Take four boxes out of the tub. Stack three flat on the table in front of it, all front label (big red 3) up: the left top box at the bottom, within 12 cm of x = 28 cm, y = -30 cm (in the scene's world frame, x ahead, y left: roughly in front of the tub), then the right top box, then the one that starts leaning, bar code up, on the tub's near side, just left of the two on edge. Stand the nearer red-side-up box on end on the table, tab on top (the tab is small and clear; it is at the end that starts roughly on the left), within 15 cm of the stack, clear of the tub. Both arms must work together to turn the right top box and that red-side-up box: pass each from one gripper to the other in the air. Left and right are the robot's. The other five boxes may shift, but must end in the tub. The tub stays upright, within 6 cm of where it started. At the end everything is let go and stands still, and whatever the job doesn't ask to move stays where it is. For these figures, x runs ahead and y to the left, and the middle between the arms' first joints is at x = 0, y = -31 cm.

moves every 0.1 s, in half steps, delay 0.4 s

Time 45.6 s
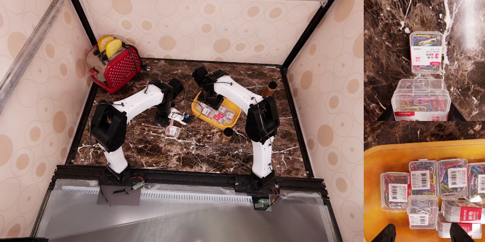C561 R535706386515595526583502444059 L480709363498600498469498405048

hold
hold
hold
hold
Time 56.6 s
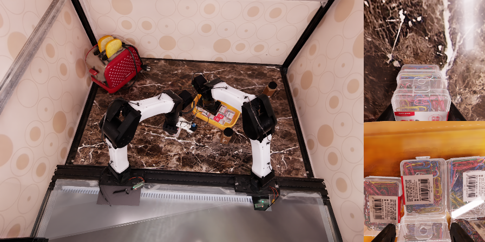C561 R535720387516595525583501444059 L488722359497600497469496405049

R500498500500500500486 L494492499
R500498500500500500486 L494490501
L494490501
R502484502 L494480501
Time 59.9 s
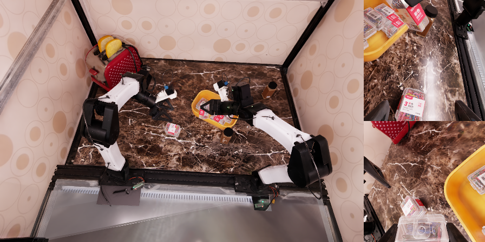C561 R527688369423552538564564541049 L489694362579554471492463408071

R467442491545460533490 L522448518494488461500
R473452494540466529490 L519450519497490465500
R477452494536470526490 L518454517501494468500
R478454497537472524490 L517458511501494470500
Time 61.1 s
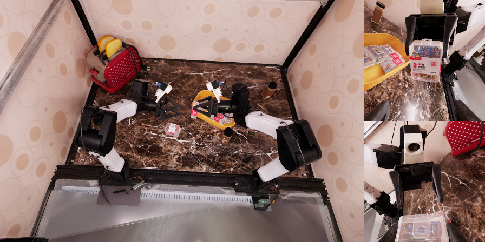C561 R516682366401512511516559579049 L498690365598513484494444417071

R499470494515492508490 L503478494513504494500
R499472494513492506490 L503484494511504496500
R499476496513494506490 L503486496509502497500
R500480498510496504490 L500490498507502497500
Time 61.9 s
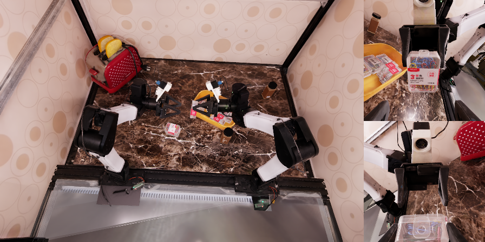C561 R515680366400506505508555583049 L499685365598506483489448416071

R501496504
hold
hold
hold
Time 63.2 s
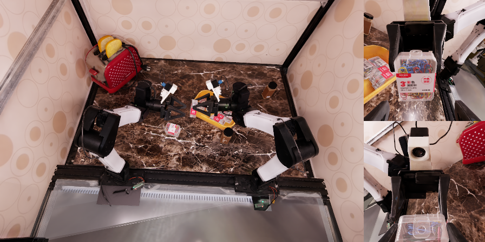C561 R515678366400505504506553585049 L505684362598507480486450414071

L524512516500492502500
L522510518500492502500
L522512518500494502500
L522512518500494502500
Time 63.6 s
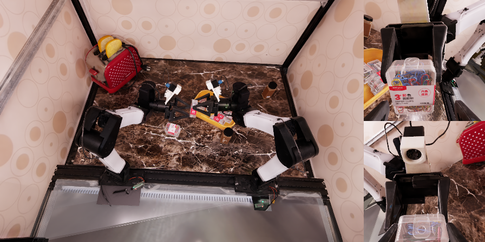C561 R515678366400505504506553585049 L509684361598508482488452413071

L519512519500494502500
L513508520500494502500
L509506522500494500500
L507504521500494500500
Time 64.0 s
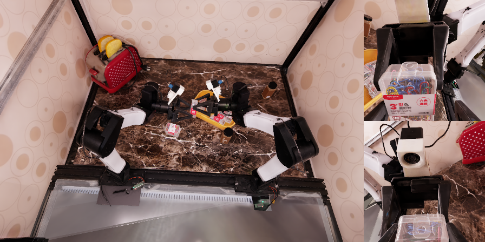C561 R515678366400505504506553585049 L512685360598508482488452413071

L507504521500494500500
L507506521
L505504517
L504498513
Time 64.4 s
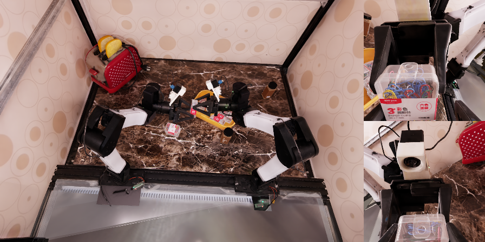C561 R515678366400505504506553585049 L513685360598508482488452413071

L501496506
L501498504
hold
hold
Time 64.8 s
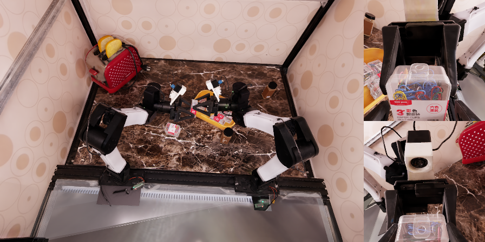C561 R515678366400505504506553585049 L514686362598509484490451413071

hold
L498500500500500500463
L498500500500500500463
L498500500500500500479
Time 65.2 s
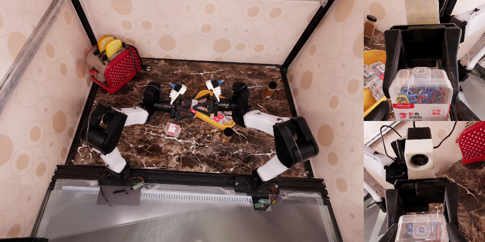C561 R515678366400505504506553585049 L514686363598509485491452413071

L498500500500500500487
L498500498500500500487
L500500498500500500487
R500498498500500500521
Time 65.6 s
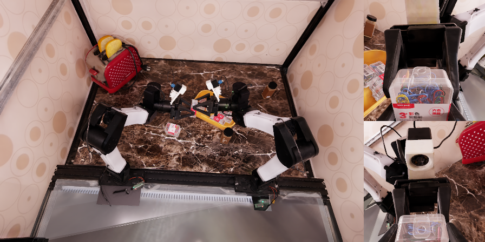C561 R515678366400505504506553585049 L514686363598509485491452413048

R500498498500500500521
R500500500500500500515
hold
R500504500
R500504500
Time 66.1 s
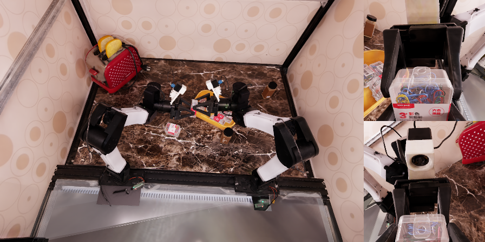C561 R515678366400505504506553585061 L514686363598509485491452413048

R508504501 L498500500
R516504500 L496500499
R539502498498502498500 L480498501502502502490
R558502493496502497500 L465498501
R557508487489506492516 L454500499506506513490
R547522481480510487516 L448498494513512520490
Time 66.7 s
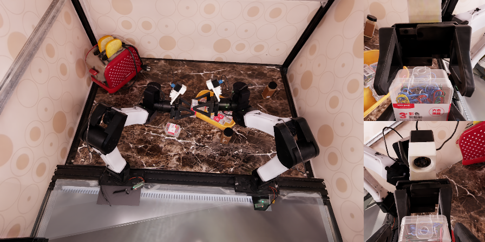C561 R515678366400505505507552585068 L514686363598509485491452413048

R529542480467516479509 L454502485517520531490
R523554485460522473500 L455514475518524539490
R521560493454530469500 L455532463513526547490
R520560499454534469500 L450544458512526552490
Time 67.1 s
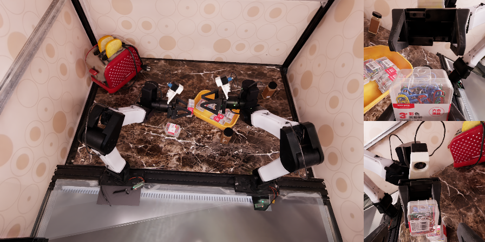C561 R524675368401506511513551585079 L510687365598513486494452412048

R520552501457534467500 L447552461511526556490
R518548501459534467500 L444554459509526558490
R520546501457536467500 L444550459509524556490
R520548501456536469500 L445542461510524554490
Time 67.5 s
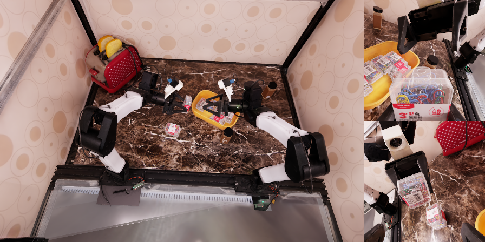C561 R528678366404519520528562574084 L505685367594530483494465407048

R522548499454538469500 L447538465510524554490
R524548500454538469500 L448534472510522554490
R525546498456538469500 L452532472510522554490
R527546498456540469500 L452532470510522554490
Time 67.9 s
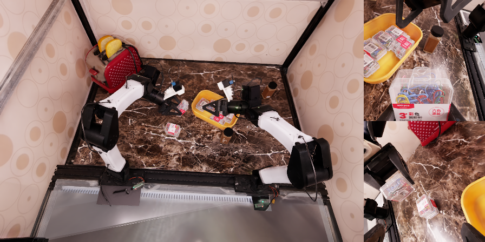C561 R530683367412537530548567556084 L498690366581556479493474404048

R527550498455540467500 L452530472510522552490
R527554498453540466500 L449530474510522554490
R529558498453540466500 L451532476512522554490
R529560494453540466500 L453532478512522554490
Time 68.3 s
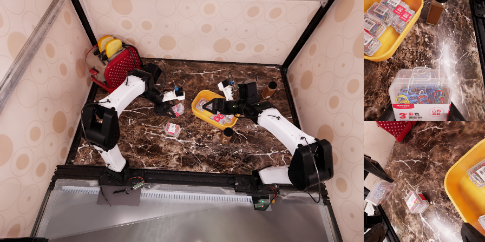C561 R532686367425555536566567535084 L492694366562576481490484402048

R530558490453540466500 L457536479512520554490
R530556490455540467500 L458536483514520555490
R532554489455540467500 L460536486514518555490
R532554487455540465500 L460538486514518555490
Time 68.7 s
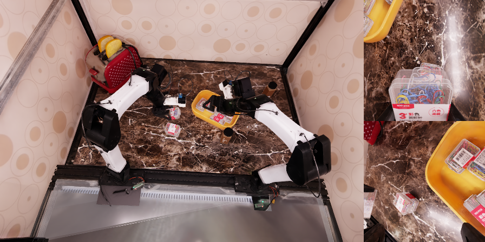C561 R534689369440571537579560510084 L486697365540590485484491402048

R532552487455540465500 L460534486509514546490
R533552485455540465500 L462532484504510539490
R533552481455540465500 L466524485498504528490
R532548479457538465500 L474518484495502519490
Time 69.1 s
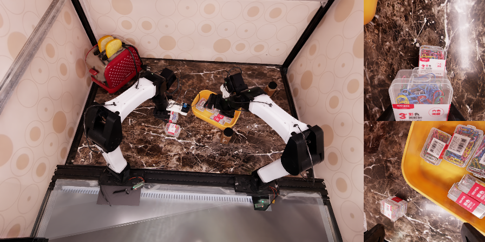C561 R536693370457585531586549486084 L483701365517598494475498403048

R528540476464530470500 L478516482492502515490
R528536476468526473500 L483514479490500511490
R528534476468524475500 L485514477488500510490
R526536478468524475500 L485514477489500508490
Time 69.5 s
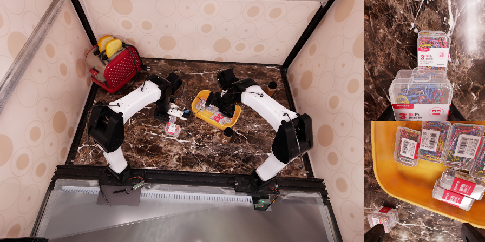C561 R538697372474594521587532464084 L481703365502600501471501404048

R521534479473520478500 L487512478489500508490
R522532475475518478500 L489508482491500507490
R522528477475516480500 L492502487493500505490
R517524480478512482500 L495500493
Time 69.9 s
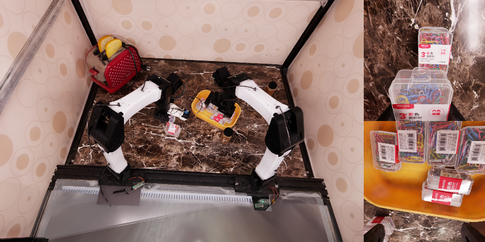C561 R540699373485598513585519450084 L480704365500600501471501404048

R515524480482508485500 L499498496
R516522476486506488500 L500498500
R514520478488504488500
R513520480487504490500 L502498502
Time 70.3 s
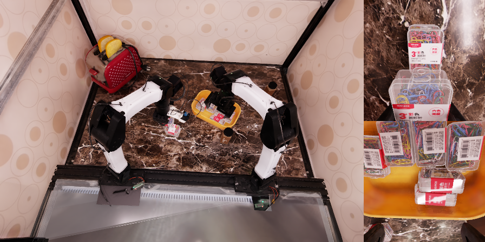C561 R541701373491599506581511443084 L478705363497600497470496405048

R513518480487504490500 L502498502
R511518481489502490500 L501498504
R506514487491502493500 L502498502
R504510490495500495500 L504498503
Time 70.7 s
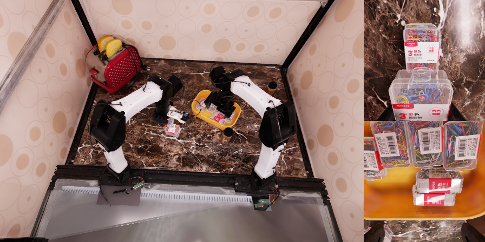C561 R541702373493600504580508441084 L478705362496600496471495405048

R501506494 L502498502
L502498502
L502498502
L502498502
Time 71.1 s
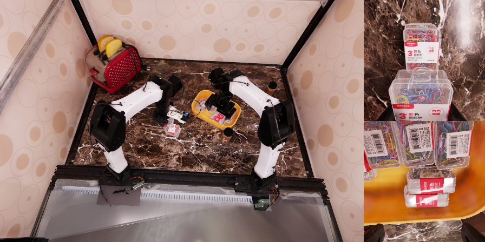C561 R542704371497600500580502440084 L478705362496600496471495405048

L502498502
L502498502
L502498502
L502498502
L502498502
L502498502
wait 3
R500510498497498504500 L508506499
R501522496493494507500 L517512497502502498490
R500538498490492511500 L530524492
R498544502490492513500 L536536489
R495540505492492513500 L530540487
R493534509496494512500 L520542487
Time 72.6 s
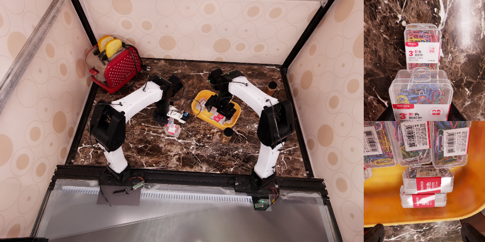C561 R543705370498600498580500440084 L478705363496600496471495405048

R492526511500496510500 L512538490
R495524509503498509500 L507536493
R495518509503498507500 L503532492
R495516507501498506500 L501530494
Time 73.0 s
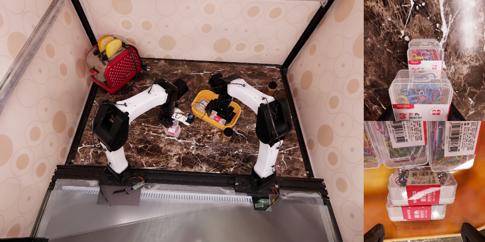C561 R543712368496600491582498442084 L484708362498600498469497405048

R495516505 L497530493
R495518503 L497532493
R497514504 L495530491
R498510502 L495528491
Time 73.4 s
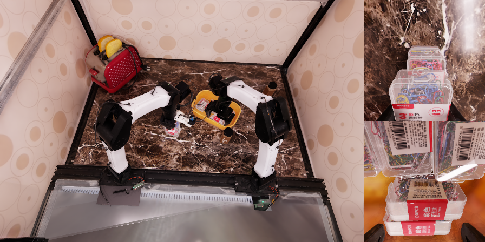C561 R543715369495600492582500443084 L486711361498600498469497405048

R498506502 L495526491
R498504502 L495522491
L495520491
L495518491
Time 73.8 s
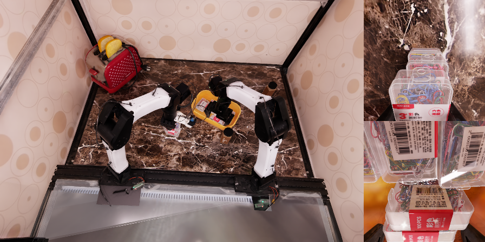C561 R543717369494600492583500444084 L486713361498600498470498405048

L493518491
L494518489
L494518489
L493514491
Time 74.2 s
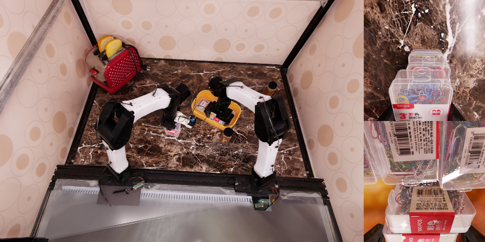C561 R543718369494600492583500444084 L486714362498600499470498405048

L497508495
L498504498
hold
hold
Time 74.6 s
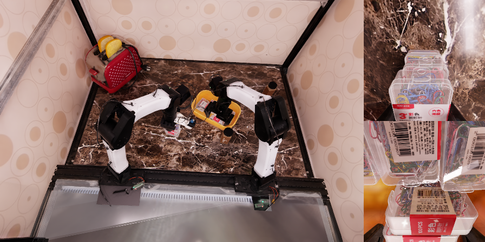C561 R543718369493599492583501444084 L486716361497600497470496405048

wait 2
R500500500502500500470 L498502498500500500525
R500500500502500500470 L498502498500500500525
R500498500502500498484 L498500500500500500518
R500498500500500498488 L503494505
R500498500500500500488 L503494505
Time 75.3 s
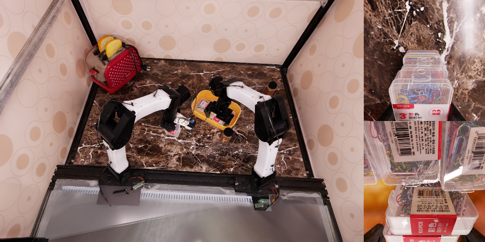C561 R543718369492599492583501444077 L486716361497600497470496405051

R500498500500502500488 L503494505
R500484502 L504482503
R502470502 L504472503
R503436505 L504446503
R503404509 L500426500
R503384509505498505490 L496416497499502492500
R504380501507496507490 L491416495497502483500
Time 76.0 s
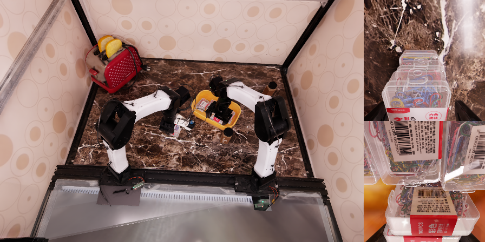C561 R543718369492599491583502444068 L485717360497600497470496405072

R504388488511490518490 L487422494493502469484
R500388486518486527490 L490426500493504456484
R492394485525482536490 L495430505492506446490
R480400483528480541490 L503434505493510442500
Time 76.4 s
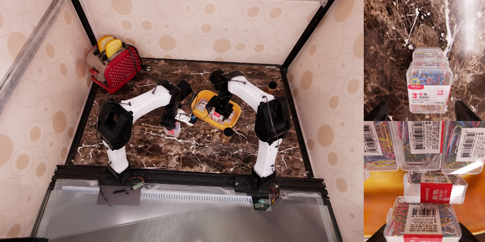C561 R542708371491599492583503444068 L487708362499600498470498405072

R469416479527476545490 L512438502493512438500
R457426479529476547490 L516440500496512437500
R449428480533476548490 L527440498496512435500
R444424481535476550490 L535440499496512433500
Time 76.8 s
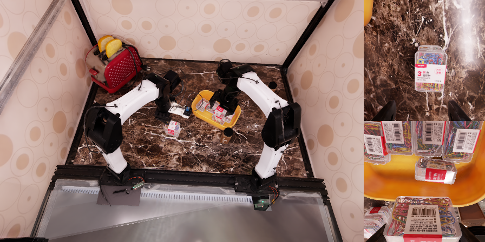C561 R543694370480598500584517449068 L484699364518598496472501404056

R440420484539474551490 L543438499498512433500
R435416486540474553490 L547438497499512431500
R433424488540474553490 L547436497501510431500
R431428489540474555490 L547432499501508429500
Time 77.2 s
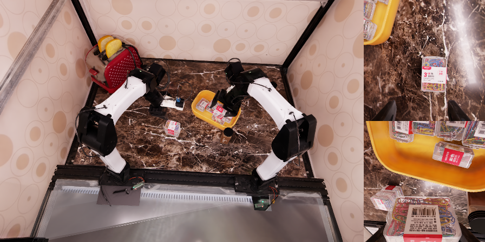C561 R540686364462592506583537459068 L485693366543590491472504404056

R427446501540474555490 L544428501501508429500
R425458511540474553490 L542428503503508432500
R437462516536478542490 L532436501502506446500
R442460521537482538490 L524444500503504456500
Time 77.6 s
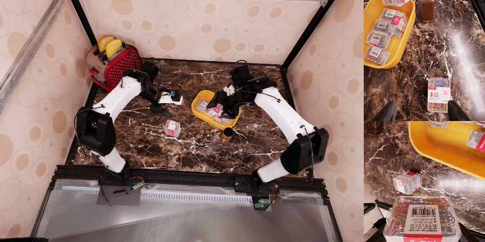C561 R534680360443581513576558472068 L491688366566574487472508404056

R448454520537484536490 L518448501504502462500
R453458517533484534490 L512454500503502468500
R459456516530486531490 L508458499504502472500
R461452514530488529490 L506460499504502474500
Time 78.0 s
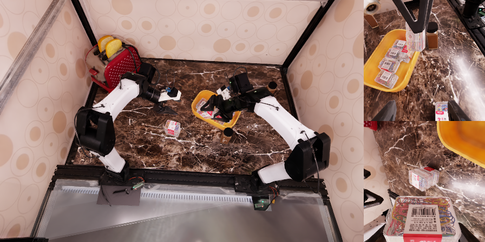C561 R527681359428568514566573484068 L497684367583554484473514405056

R468454511525490524490 L505466497503502480500
R470456510523490524490 L500470498504502485500
R470456510523490524490 L498472498504502486500
R470462510521490523490 L498474498504500488500
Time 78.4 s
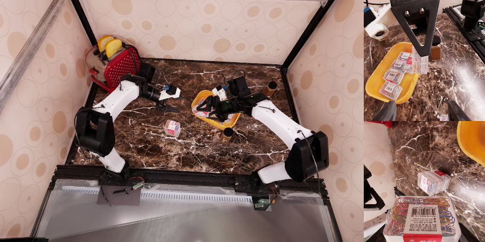C561 R522683360421559516559581494068 L499680367589544484474517405056

R475462506519492521490 L496476497504500490500
R479460507517494519490 L497478495504500490500
R481460505514494514490 L497482495503502492500
R483458505514494512490 L499488496
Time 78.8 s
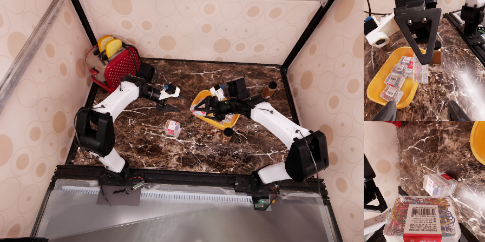C561 R521683361418554516555584498068 L500679368590541484475517405056

R485460504512494512490 L500496498
R485460504512496512490
R487462504513496510490
R491468505511498508490
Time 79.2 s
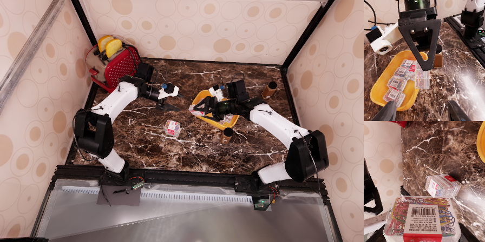C561 R520683361416551517552585501068 L500677367591538484475519405056

R495474503507498505490
R497480504505500505490
R499486504
R502494502
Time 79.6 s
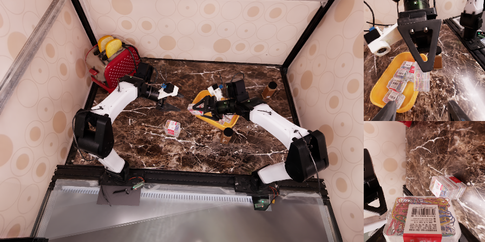C561 R518682361414548516549587504068 L500676367591537484475519405056

hold
hold
hold
L510504500
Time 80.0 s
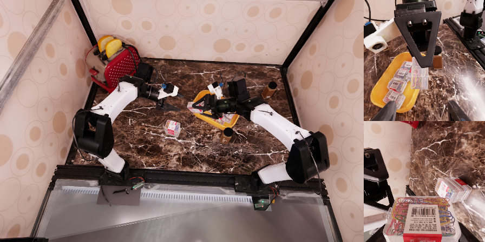C561 R517679361413545517547588507068 L500676367591537484475520405056

L520508499500500502500
L539514498502502502500
L547520495
L549524498501502506500
L534522505
L529520511
L526524512499496504500
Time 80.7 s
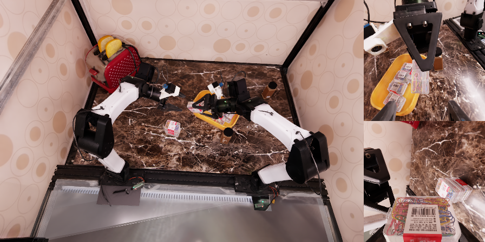C561 R517678361412545517547588507068 L502676367591537483474521406056

L529526509497496504500
L527530506497496506500
L525530508497496506500
L525528508497496506500
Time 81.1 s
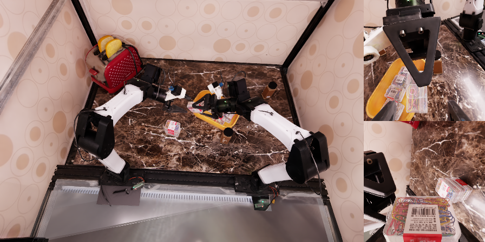C561 R517678361412545517547588507068 L507677365591537482472522406056

L525530508497496506500
L521528507497496506500
L515526508497496504500
L511522510
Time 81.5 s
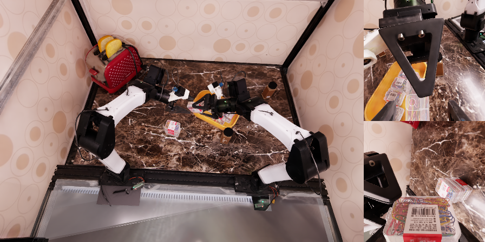C561 R517678361412545517547588507068 L510678365591537482472522407056

L509522507
L507522507
L507522505497498506500
L505520505
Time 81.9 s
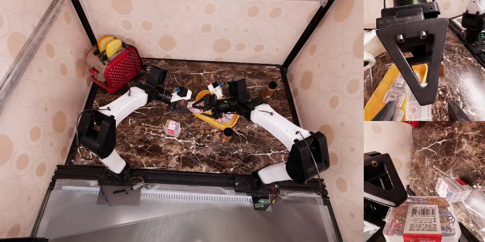C561 R518679361413545517547588507068 L512679365591537482472522406056

L506512503
L502504502
hold
hold
